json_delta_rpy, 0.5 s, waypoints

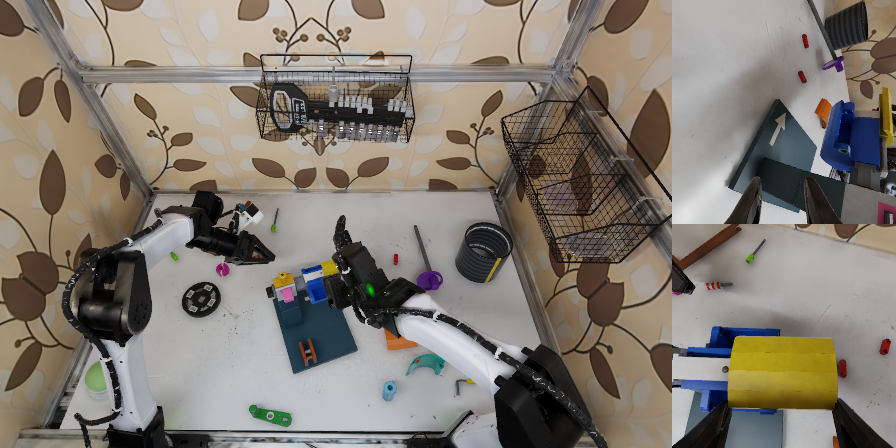R 320 -75 171, 65 29 -70, 39 -92 -3, 71. L 405 115 125, 0 -83 -56, -34 -53 78, 28. Camera -112 -78 901, 63 3 -78, 2 -100 -2

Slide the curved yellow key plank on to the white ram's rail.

{"right": {"position": {"x": 0.5, "y": -0.9, "z": -0.5}, "rotation": {"roll": -0.5, "pitch": 0.0, "yaw": 0.0}, "grip": 0.90}, "left": {"position": {"x": 0.0, "y": -0.2, "z": 0.1}, "rotation": {"roll": -0.1, "pitch": 0.0, "yaw": 0.0}}}
